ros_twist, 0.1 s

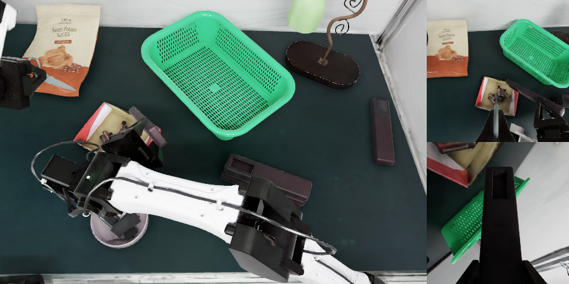R 317 106 151, 90 -27 -35, 44 51 74, 47. L 336 267 303, 69 -29 -66, -25 -95 16, 4. Camera -7 6 728, 47 -5 -88, -1 -100 5

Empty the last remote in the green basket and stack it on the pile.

right_twist: {linear: {x: 0.000, y: 0.000, z: 0.000}, angular: {x: 0.00, y: 0.00, z: 0.00}}
right_gripper: {position: 0.000}
left_twist: {linear: {x: 0.000, y: 0.000, z: 0.000}, angular: {x: 0.00, y: 0.00, z: 0.00}}
left_gripper: {position: 0.000}
